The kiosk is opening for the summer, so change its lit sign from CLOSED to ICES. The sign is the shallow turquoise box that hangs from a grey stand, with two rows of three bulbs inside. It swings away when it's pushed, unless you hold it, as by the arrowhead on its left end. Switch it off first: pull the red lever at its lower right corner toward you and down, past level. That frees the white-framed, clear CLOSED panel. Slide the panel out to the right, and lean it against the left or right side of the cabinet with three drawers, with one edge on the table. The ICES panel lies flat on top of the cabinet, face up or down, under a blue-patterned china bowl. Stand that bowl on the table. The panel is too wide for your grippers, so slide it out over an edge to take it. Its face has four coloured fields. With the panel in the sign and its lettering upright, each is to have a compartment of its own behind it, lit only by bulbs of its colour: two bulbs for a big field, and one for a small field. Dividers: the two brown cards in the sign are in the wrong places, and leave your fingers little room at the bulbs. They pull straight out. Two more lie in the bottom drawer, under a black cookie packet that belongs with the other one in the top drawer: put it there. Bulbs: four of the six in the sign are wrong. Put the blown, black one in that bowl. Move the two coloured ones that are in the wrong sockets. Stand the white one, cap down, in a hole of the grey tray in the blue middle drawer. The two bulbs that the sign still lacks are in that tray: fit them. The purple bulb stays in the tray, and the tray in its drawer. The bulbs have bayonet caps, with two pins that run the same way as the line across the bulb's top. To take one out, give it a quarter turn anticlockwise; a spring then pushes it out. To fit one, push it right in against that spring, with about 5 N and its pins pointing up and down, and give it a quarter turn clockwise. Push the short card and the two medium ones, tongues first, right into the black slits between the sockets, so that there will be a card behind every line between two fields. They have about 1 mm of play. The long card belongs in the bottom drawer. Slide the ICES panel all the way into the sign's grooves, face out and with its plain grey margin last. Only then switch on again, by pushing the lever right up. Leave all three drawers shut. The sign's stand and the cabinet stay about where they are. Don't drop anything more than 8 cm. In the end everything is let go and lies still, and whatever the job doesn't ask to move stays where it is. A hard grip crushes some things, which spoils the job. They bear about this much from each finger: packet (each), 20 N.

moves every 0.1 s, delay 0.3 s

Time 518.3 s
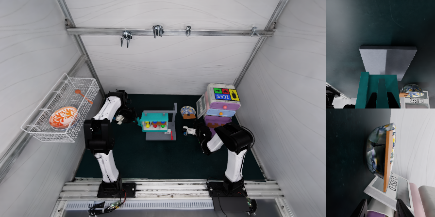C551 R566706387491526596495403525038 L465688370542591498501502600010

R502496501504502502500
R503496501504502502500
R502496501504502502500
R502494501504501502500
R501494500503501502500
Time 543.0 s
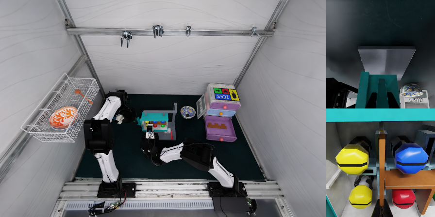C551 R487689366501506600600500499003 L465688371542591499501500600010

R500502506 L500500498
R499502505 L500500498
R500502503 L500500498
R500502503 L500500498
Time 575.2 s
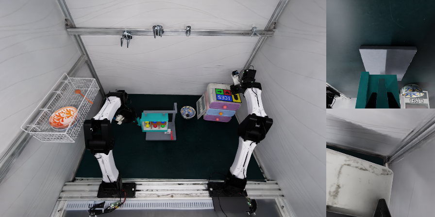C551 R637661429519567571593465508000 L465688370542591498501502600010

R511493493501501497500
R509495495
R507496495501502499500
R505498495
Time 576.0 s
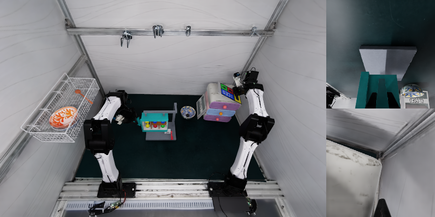C551 R642663428524567570591459509000 L465688370542591498501502600010

R504497494
R504497493
R502497494
R501497495
R501496496
R500496497
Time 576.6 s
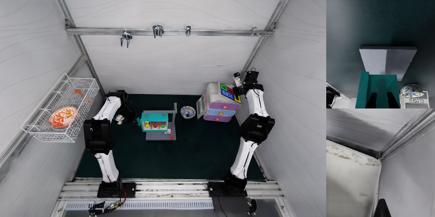C551 R642663428524567570591459509000 L465688370542591498501502600010

R500496498
R499495499
R499495500
R499495501
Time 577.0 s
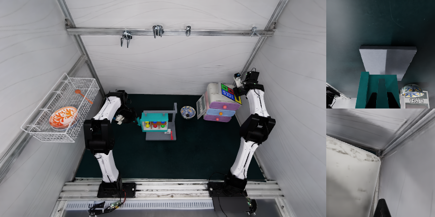C551 R643664427524568569591459509000 L465688370542591498501502600010

R499495501
R499495502
R500495502
R501495502
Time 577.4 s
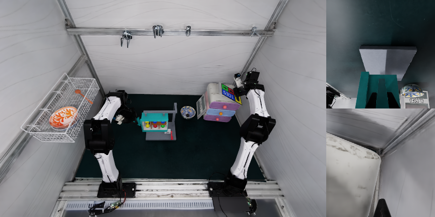C551 R643664426524569568591459509000 L465688370542591498501502600010

R500494502
R500494502
R500493502
R500492502
R500491502
R500490502
R500490503
R500490504
R501491504
R501491504
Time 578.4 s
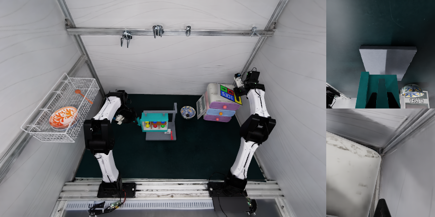C551 R642663425524569568591460509000 L465688370542591498501502600010

R500493505
R499494505
R498493505
R497493506
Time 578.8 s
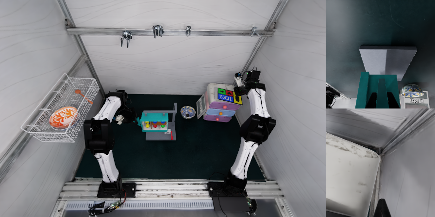C551 R642662425524570568591460509000 L465688370542591498501502600010

R495494506
R492494507502498499500
R490494507502498498500
R488494507502497498500
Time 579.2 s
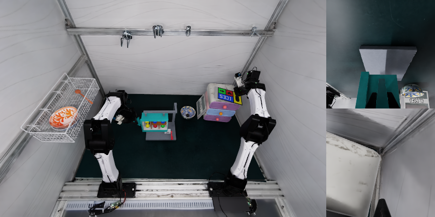C551 R642662425524570568591460509000 L465688370542591498501502600010

R488495507503497498500
R488495507503497498500
R487496506503497498500
R484497507503496498500
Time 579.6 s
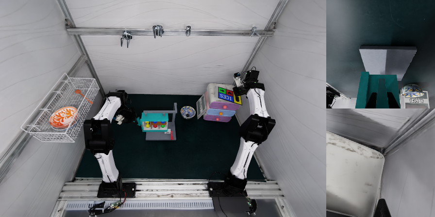C551 R640663425523570567591461510000 L465688370542591498501502600010

R482499507503496499500
R481501507502495499500
R480502507502495499500
R481505507501495499500
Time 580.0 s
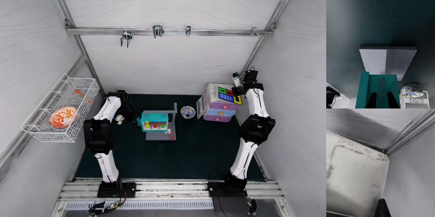C551 R638662425523569568591460511000 L465688370542591498501502600010

R480505507501495499500
R477505507501495500500
R476505507501495500500
R476506506500495500500
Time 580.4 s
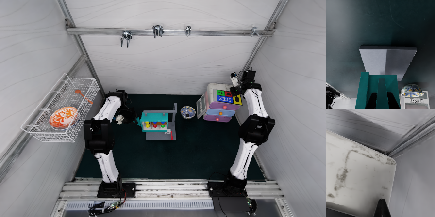C551 R634662426521568570591459512000 L465688370542591498501502600010

R482506505500495500500
R484506505500496500500
R485506504500496500500
R484506505500496500500
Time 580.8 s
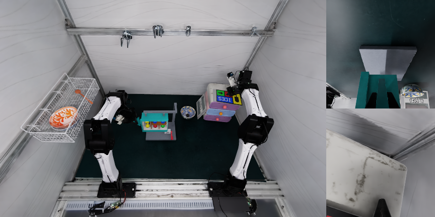C551 R629662427519568571590459515000 L465688370542591498501502600010

R482506504500496500500
R482506504499496500500
R482506504499496500500
R485506504499496500500
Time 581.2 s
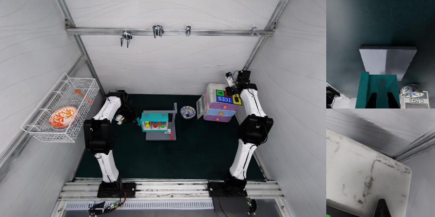C551 R627662427518568571590459516000 L465688370542591498501502600010

R488506503499497500500
R491506503
R492507503
R492507503
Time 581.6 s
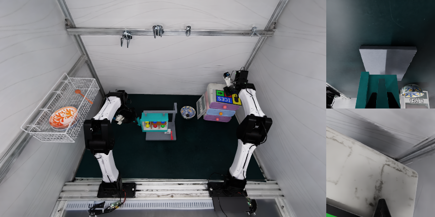C551 R624662427517568572589459518000 L465688370542591498501502600010

R492506503
R493506503
R495506502
R499506502
R500506501
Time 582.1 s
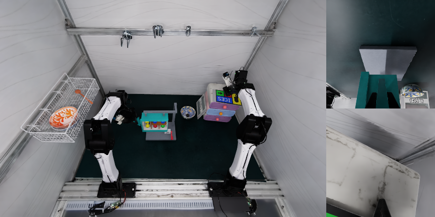C551 R622662428516568572589459519000 L465688370542591498501502600010

R501506501
R501506501
R501506501
R501506500
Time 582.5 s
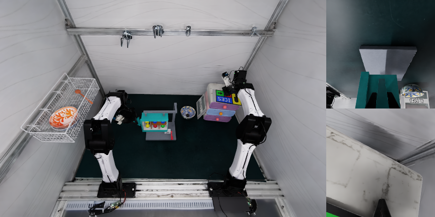C551 R621662428516568572589459519000 L465688370542591498501502600010

R501506500
R501506500
R501505499
R501505499
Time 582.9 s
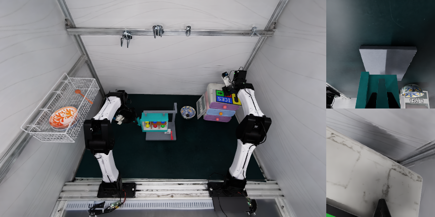C551 R621662428515567572589458520000 L465688370542591498501502600010

R501505499
R495506500499500501500
R489506501
R483506502499500503500
R477507501498500504500
R474507501498499505500
R474508500498499505500
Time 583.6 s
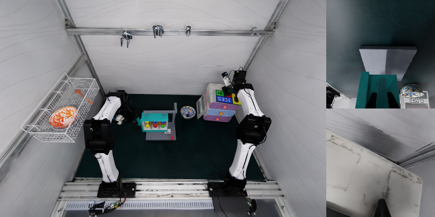C551 R621662429515566573589458519000 L465688370542591498501502600010

R475508499498499505500
R476508497498499505500
R475508494497499505500
R474509491497498505500
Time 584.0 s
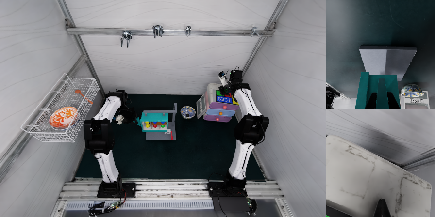C551 R615662430514566574589460519000 L465688370542591498501502600010

R477509491496498505500
R478509489495498505500
R479509488495498505500
R480509487495498505500
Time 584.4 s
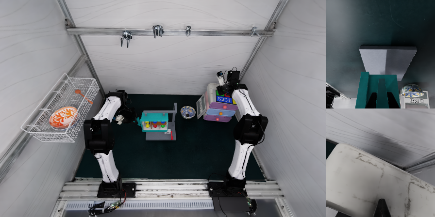C551 R611662431513564576590460518000 L465688370542591498501502600010

R480509486494498505500
R479509485494498505500
R480509485494499505500
R482509485494499504500
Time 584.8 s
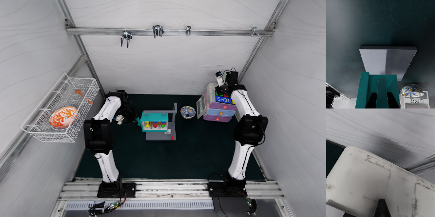C551 R609662430512563576590461518000 L465688370542591498501502600010

R485509487494499504500
R488509488494499503500
R489509489494499503500
R489509489494499503500
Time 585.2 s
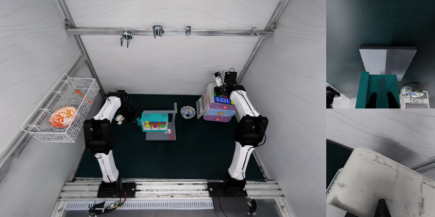C551 R606662429510563577591463518000 L465688370542591498501502600010

R489509489493499503500
R490508489494499502500
R492508490494498502500
R493507491495499502500
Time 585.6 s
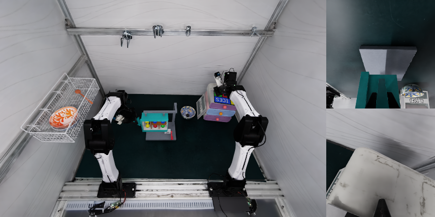C551 R606662429510563577591464518000 L465688370542591498501502600010

R496507493496499501500
R498507495496499501500
R499507496497499500500
R500506497497500500500
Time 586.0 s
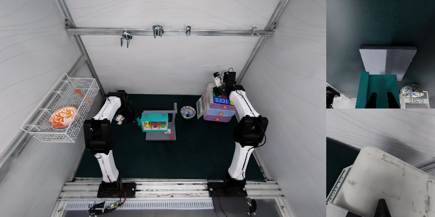C551 R604662428509565576592465519000 L465688370542591498501502600010

R500506497
R500506497
R500506497
R500506497
R500506497
R500506497
R500506497
R501506497
R500498500502502503500
R499490503507505505500
R498481505512507507500
R498473509516508508500
R499466513519510509500
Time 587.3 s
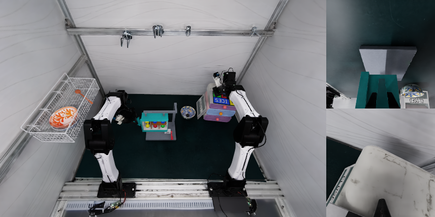C551 R603662427508565576592467519000 L465688370542591498501502600010

R500458517522511509500
R497455512524513511500
R496453505526516514500
R495451499528518516500
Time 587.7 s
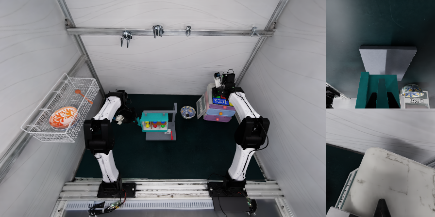C551 R601661427507561579596475510000 L465688370542591498501502600010

R494448497529519518500
R496446499530520519500
R498443499532521519500
R501440499533522520500
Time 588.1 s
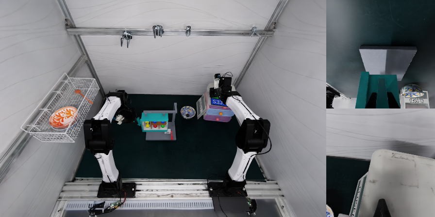C551 R596661424509556583599486499000 L465688370542591498501502600010

R502436498534523520500
R504432497535524521500
R506426497537525521500
R512424501534521516500
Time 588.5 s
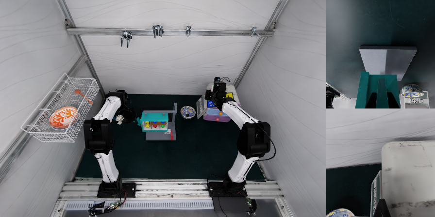C551 R589662420512549586599504484000 L465688370542591498501502600010

R517423506532517511500
R521422509530513507500
R520424509528511505500
R519426508527509504500
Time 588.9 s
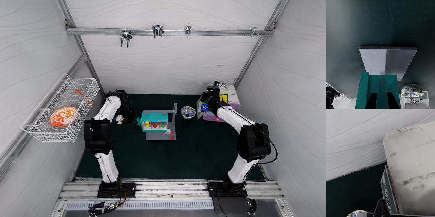C551 R584663416519544588593520470000 L465688370542591498501502600010

R518427508526509503500
R511430503529512508500
R503440498530514514500
R497456493529515518500
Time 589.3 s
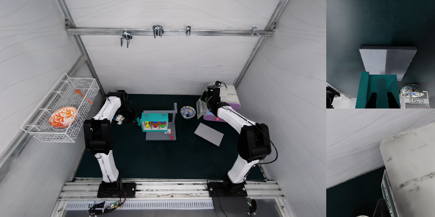C551 R586660416521541589592523468000 L465688370542591498501502600010

R491473489527514520500
R491482487526514521500
R494482486527515522500
R498480484528516523500
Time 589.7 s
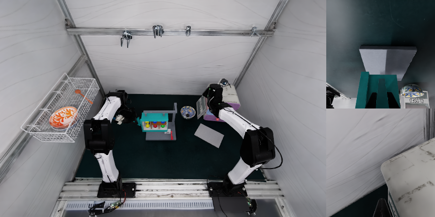C551 R587648414530526592584538462000 L465688370542591498501502600010

R499478482529516524500
R500479481530515524500
R500482480529515524500
R500484479529515524500
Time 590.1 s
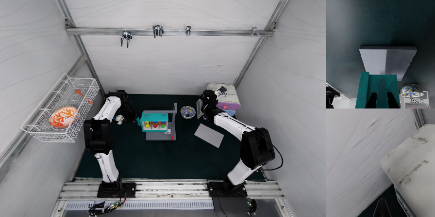C551 R584651408539518590571556458000 L465688370542591498501502600010

R499485479529515524500
R500488479528514524514
R500491479527514524506
R501498481525513523505
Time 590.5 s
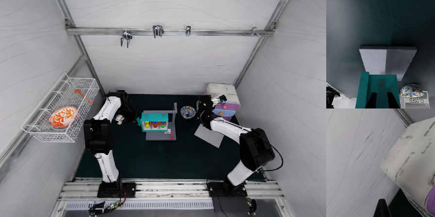C551 R583651402549509587554575462000 L465688370542591498501502600010

R500502483524512522500
R499511487522512521514
R498518490520511520513
R498521493516509516507
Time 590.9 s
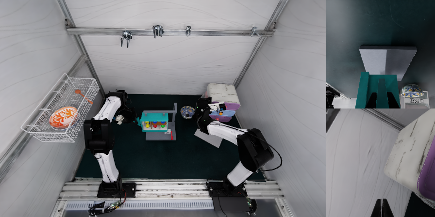C551 R583649394559501580531592476005 L465688370542591498501502600010

R499520495514507514519
R499516497513505512519
R497515499511504510510
R496516500509502508500
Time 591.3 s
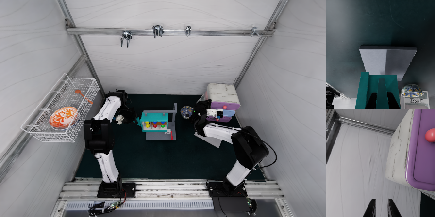C551 R583653391567500575516598486022 L465688370542591498501502600010

R496517501508502507500
R496517501507502507500
R496517501507502506500
R495514501505501504500
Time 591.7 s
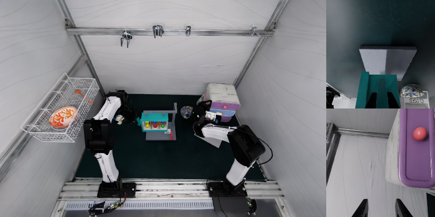C551 R583656390570499571507600494035 L465688370542591498501502600010

R495511502504500503500
R496509502503499502500
R496509503
R496509503
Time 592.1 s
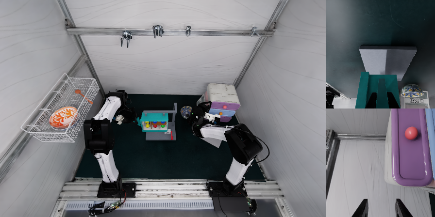C551 R583658389572499569503600498035 L465688370542591498501502600010

R496509503
R496508503
R497504502
R498500501
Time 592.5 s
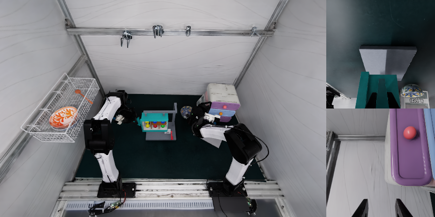C551 R583659389572499569501600500035 L465688370542591498501502600010

hold
hold
hold
hold
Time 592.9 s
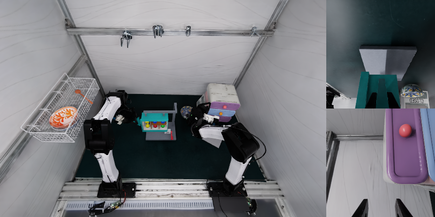C551 R582660390572499569500600501035 L465688370542591498501502600010

hold
R502506495492496500500
R504511489486493501500
R508514482481490502500
